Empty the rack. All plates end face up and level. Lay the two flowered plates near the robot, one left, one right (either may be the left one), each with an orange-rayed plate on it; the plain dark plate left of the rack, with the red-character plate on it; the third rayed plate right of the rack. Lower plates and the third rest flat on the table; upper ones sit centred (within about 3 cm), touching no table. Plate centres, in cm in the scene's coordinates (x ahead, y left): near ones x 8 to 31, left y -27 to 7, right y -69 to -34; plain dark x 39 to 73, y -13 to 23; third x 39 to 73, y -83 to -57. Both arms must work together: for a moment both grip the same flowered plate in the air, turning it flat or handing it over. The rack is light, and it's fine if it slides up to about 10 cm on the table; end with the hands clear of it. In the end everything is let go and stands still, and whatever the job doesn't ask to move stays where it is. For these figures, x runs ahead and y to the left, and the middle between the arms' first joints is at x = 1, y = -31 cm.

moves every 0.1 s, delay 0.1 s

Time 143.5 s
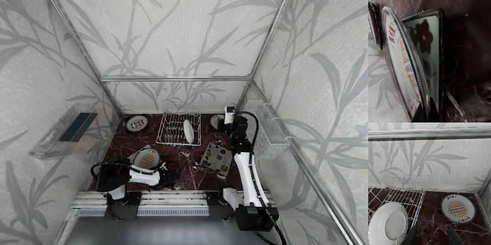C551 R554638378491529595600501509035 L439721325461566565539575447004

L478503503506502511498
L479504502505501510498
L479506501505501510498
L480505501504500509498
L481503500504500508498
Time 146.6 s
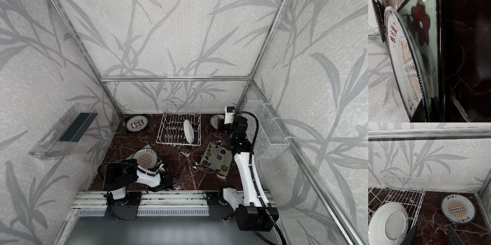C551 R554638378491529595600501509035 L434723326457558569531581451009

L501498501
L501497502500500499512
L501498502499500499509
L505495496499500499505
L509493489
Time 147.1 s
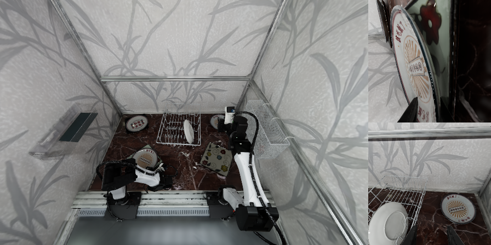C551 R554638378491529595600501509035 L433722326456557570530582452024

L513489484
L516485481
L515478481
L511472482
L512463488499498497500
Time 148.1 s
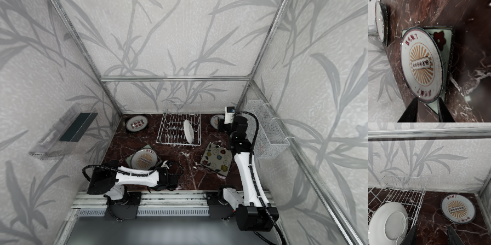C551 R554638378491529595600501509035 L446705321466570562551570450024

L525480524490497480500
L528481526491498477500
L532481529492499475505
L533480531492499473505
L535480533493499472500
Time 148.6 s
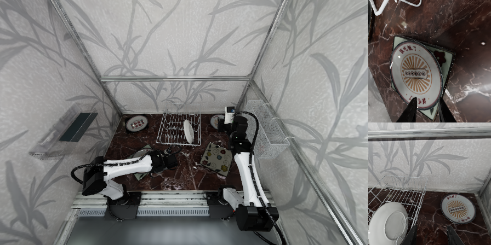C551 R554638378491529595600501509035 L452700330478585548572548449027

L537478534493499471500
L538477535494500470500
L538477537495500470500
L538478538495500470500
L539479539495501470500
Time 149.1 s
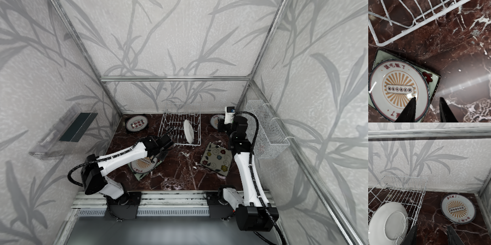C551 R554638378491529595600501509035 L460695342503593536587516453028

L540479540495501469505
L540477540496501469505
L540475541497501468500
L540473542497501468500
L540471543498501468500
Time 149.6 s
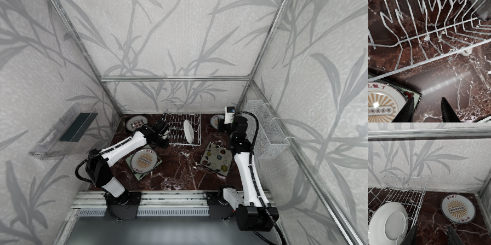C551 R554638378491529595600501509035 L468692355530592526590482460033

L540469544498500467500
L539469544498500467500
L538467545498499467500
L539467546498499467500
L539467544499500467500
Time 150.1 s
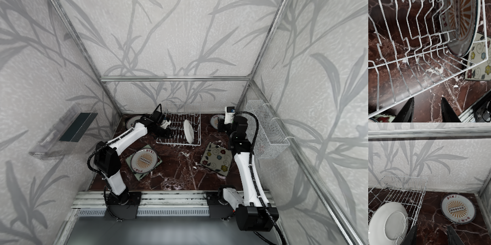C551 R554638378491529595600501509035 L477687369557580519581449470033

L533470533501501474500
L531472529502501477500
L530472528503502479500
L530473529504502479500
L525476528505501482500
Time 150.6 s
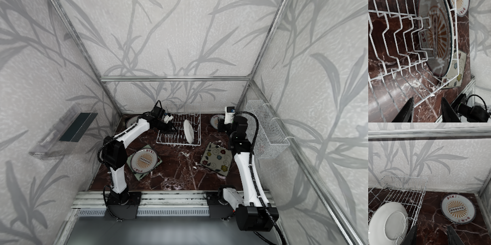C551 R554638378491529595600501509035 L486684378574566515568429479033

L523479523505501485500
L522478521507502487500
L521478519508502488500
L520480518508502489500
L520481517508502490500
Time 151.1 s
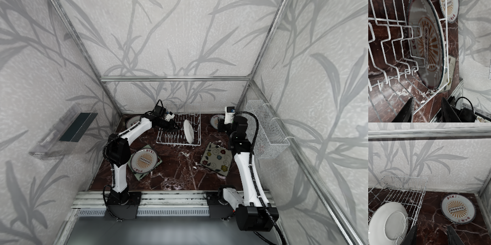C551 R554638378491529595600501509035 L490684383580559514561422484033

L520482516508502490500
L519481515508503491500
L517480513509503492500
L515480511509503493500
L514480509509503493500
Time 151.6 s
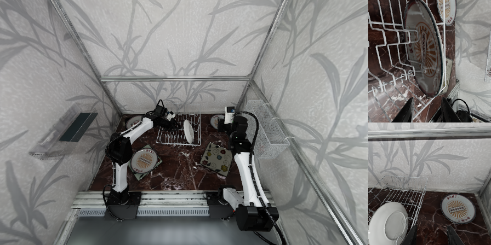C551 R554638378491529595600501509035 L493685385581557514558420485033

L513480509509503493500
L513480509510503493500
L511483509509503494500
L508488507507502496500
L506492504504502498500
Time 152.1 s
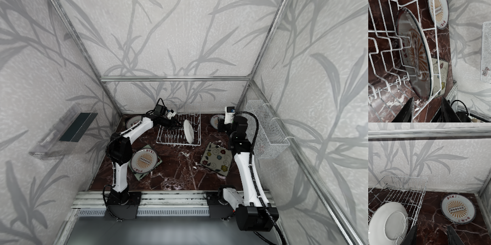C551 R554638378491529595600501509035 L494681387584552516554418480033

L504498501
L502501499
L500503498
L499502499
L498502499
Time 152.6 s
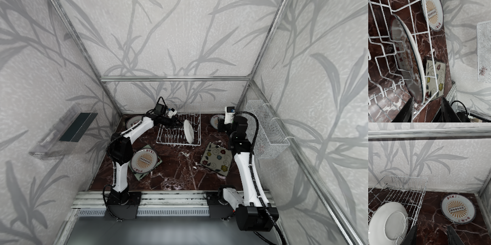C551 R554638378491529595600501509035 L496679388585550516552418477033

L499502499
L499502499
L499502499
L499502499
L499502499
L499502499
L504508502496497501500
L510513504493495501500
L517516506494495501500
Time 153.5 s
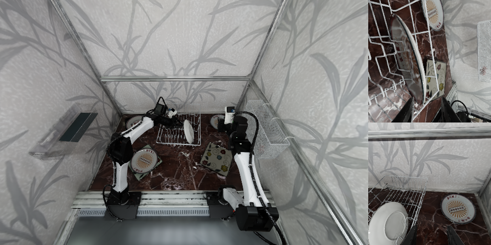C551 R554638378491529595600501509035 L496680388585550515553418478033

L521516508496496500500
L516508509500496500500
L509500510502496499500
L503496511503496499492
L501496512504496499492
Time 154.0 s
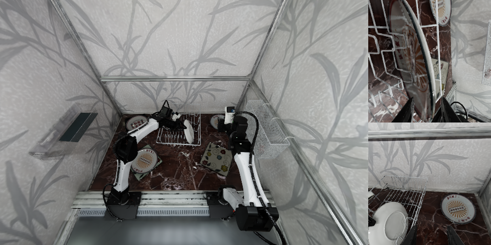C551 R554638378491529595600501509035 L502687387584553512554417484031

L501498511503496499483
L500501511503496499487
L504505510502496500493
L509509510502496500500
L509508509501497500500
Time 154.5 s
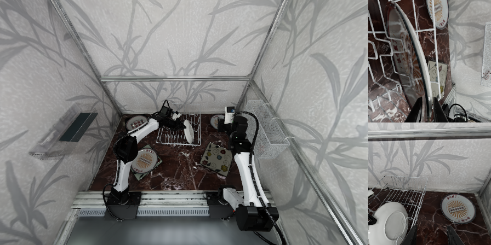C551 R554638378491529595600501509035 L503687388585551514553417483013

L508504507501497500500
L504499507501497500500
L501497508502496500500
L500494508502496500487
L500492507502496500487
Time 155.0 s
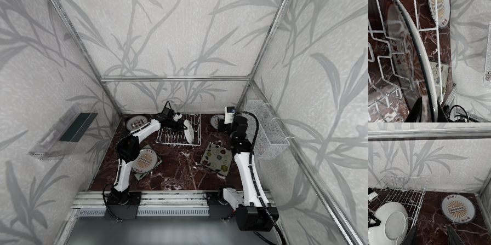C551 R554638378491529595600501509035 L506689388585551513553417483009

L499486507501496499500
L500476506501496496500
L500464506501496494500
L500452505501497492496
L498438504501497491496
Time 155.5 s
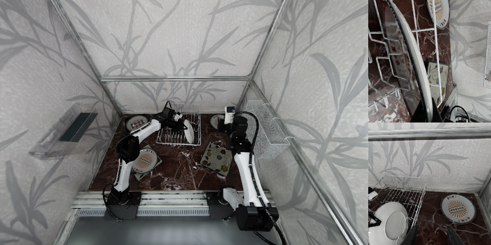C551 R554638378491529595600501509035 L506689388584552514554417483005

L497426504502498489496
L495419504504499487497
L494415502505500487497
L495429500505501488497
L495432498506502489497
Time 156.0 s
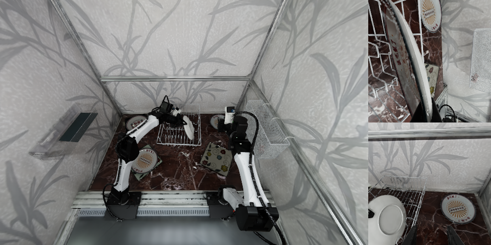C551 R554638378491529595600501509035 L505675390586549515551415488005

L494436497505502489497
L495443498505501490497
L496451500506501490497
L497462500506501492497
L498466499505501492497
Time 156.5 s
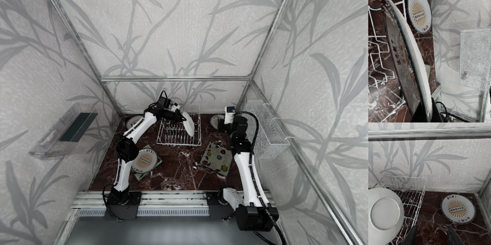C551 R554638378491529595600501509035 L504666390587547515548413489005

L498465500506501492497
L499464501507501492497
L499465501508501492497
L500466501508501493497
L500470500508501494497
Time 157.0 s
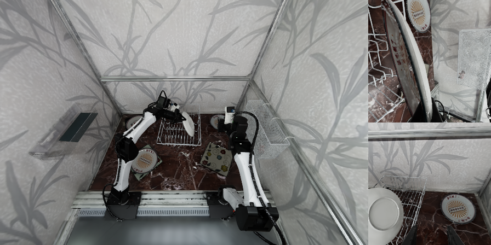C551 R554638378491529595600501509035 L503664390588545514546412490005

L500475498506501496497
L500484498504501498497
L500494500
L500504501
L500509502
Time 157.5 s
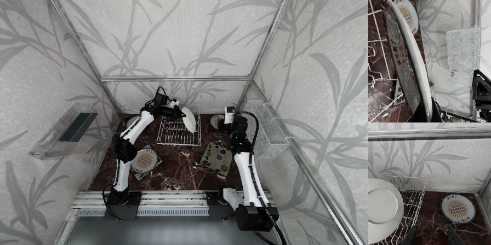C551 R554638378491529595600501509035 L504655390591538516541410483005

L500510501
L500510501
L500509501
L500509501
L500509502
L500509502
L500508502
L500507502
L500507503
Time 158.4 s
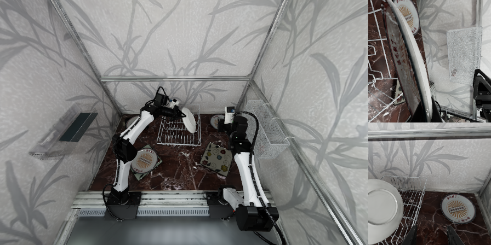C551 R554638378491529595600501509035 L504655389591539515541410483005

L501506503
L501506503
L500504502
hold
hold
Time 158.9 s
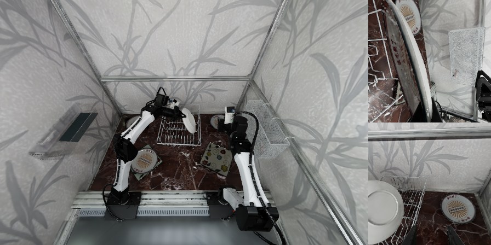C551 R554638378491529595600501509035 L504657390590540515542411484005

hold
L500491495504501500497
L500482491507502501497
L500473482513505503497
L501465475519508505497
L502462469524511506497
L503461463526513508497
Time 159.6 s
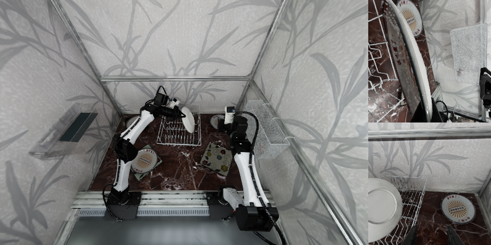C551 R554638378491529595600501509035 L503655389589543516546415474005

L502464461527514509497
L501466463527514509497
L499472466527514510497
L499477469527514511497
L500482471527514511497
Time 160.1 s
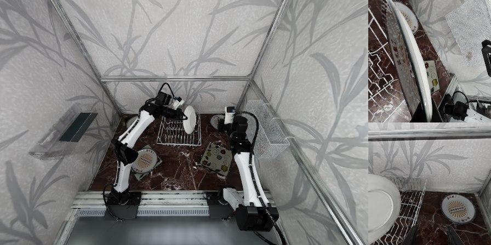C551 R554638378491529595600501509035 L505650379586549513548432445005

L500484471527514512497
L501485473527515512497
L501486475527515511497
L502487478527515511497
L502490480526515511497
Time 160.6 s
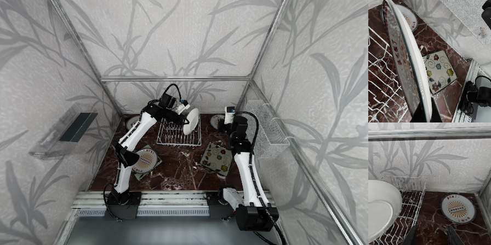C551 R554638378491529595600501509035 L508652371580559512544457421005

L503492481526515512497
L503492482526515512497
L505493484527515511497
L506494486527515510497
L507497487527515510497
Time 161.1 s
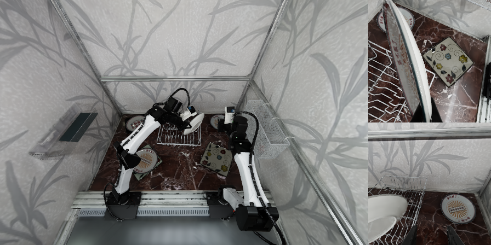C551 R554638378491529595600501509035 L511656366572568512530485406005

L509498489527515509497
L512498491528515508497
L514496493528516506497
L516495493529516505497
L517494493529516504497
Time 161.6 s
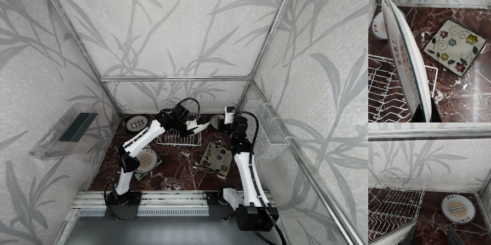C551 R554638378491529595600501509035 L515664361563576514508511401005

L519494492530516502497
L522494492530516501497
L525493492530516499497
L529492493531516497497
L532492492531517495497
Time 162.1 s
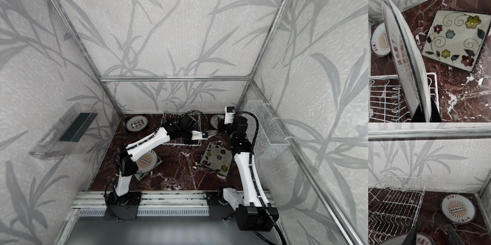C551 R554638378491529595600501509035 L522674355559578518482535408005

L534492491531517494497
L536491491530516492497
L538491491530516491497
L529483496524510490497
L529487497523510490497
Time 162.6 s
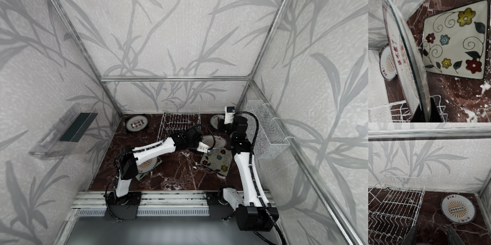C551 R554638378491529595600501509035 L533683349563575522459556428005

L530494496523510490497
L525497497520508491497
L525507493519509492497
L526513492520510492497
L524515494518508492497
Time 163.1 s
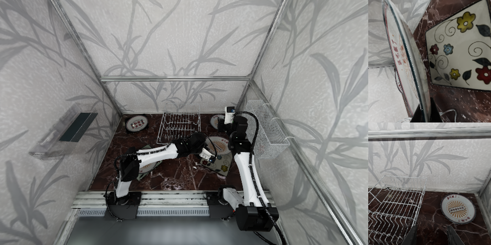C551 R554638378491529595600501509035 L541687346569567525451570448005

L520523494517508493497
L516526494517507493497
L513521496516506493497
L510522497515505493497
L508522497514505492497
